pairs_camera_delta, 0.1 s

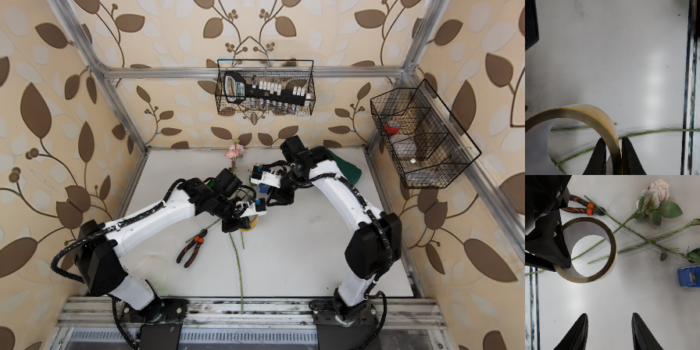R 24 76 793, -55 50 67, 15 -72 67, 37. L -52 160 791, 51 51 69, 8 77 -63, 12. Camera 899, -2 -62 -78

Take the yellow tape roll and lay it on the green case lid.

R: grip=+1 | L: position x=+6 y=-4 z=-2 rotation rx=+0.1 ry=+1.3 rz=-0.5 grip=-12
